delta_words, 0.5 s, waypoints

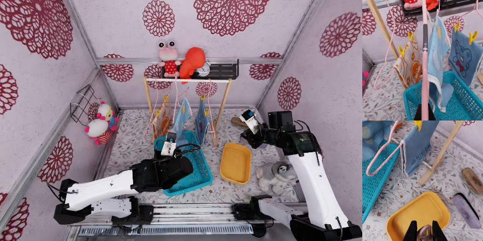R 288 562 392, -31 73 61, 81 -12 57, 18. L -52 551 334, 2 29 96, 98 17 -7, 3. Camera 896, 0 76 64, 100 0 0

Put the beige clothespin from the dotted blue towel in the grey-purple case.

R right 93 down 67 away 63 tipnear 10 ccw 8 tipright 23 close 5 L left 2 up 1 tipaway 1 ccw 1 tipleft 2 close 3
